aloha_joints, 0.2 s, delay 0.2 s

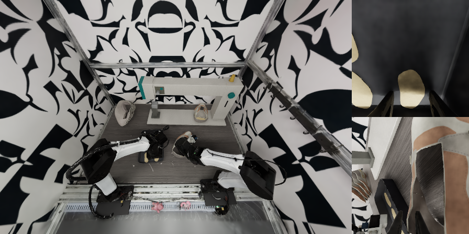R joints 50 75 32 -3 19 96, 260 -86 88, 68 29 -67, -52 -46 -72, 15. L joints -47 103 62 -46 -1 -51, 201 74 16, 0 -1 -100, 5 -100 1, 48. Camera -71 -41 802, 62 -5 -78, -7 -100 1
[-0.822, 1.800, 1.080, -0.803, -0.011, -0.891, 0.53, 0.877, 1.301, 0.561, -0.058, 0.340, 1.683, 0.17]

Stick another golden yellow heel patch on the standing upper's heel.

[-0.815, 1.827, 1.072, -0.781, -0.012, -0.885, 0.43, 0.877, 1.301, 0.558, -0.058, 0.340, 1.683, 0.15]
